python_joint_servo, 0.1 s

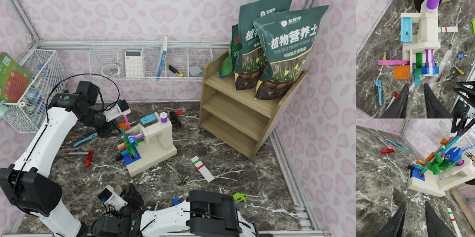R joints 88 117 75 -9 64 13, 171 143 109, 91 23 -35, 40 -74 54, 37. L joints -9 98 104 -76 22 47, 356 181 243, 24 -43 -87, -87 -50 1, 27. Camera -122 -55 879, 64 0 -77, -1 -100 -1
right.servo_j([1.529, 2.049, 1.308, -0.153, 1.118, 0.222])
right.gripper.move(0.037)
left.servo_j([-0.162, 1.719, 1.820, -1.335, 0.389, 0.819])
left.gripper.move(0.027)

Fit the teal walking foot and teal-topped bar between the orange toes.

left.servo_j([-0.179, 1.683, 1.753, -1.234, 0.381, 0.796])
left.gripper.move(0.028)
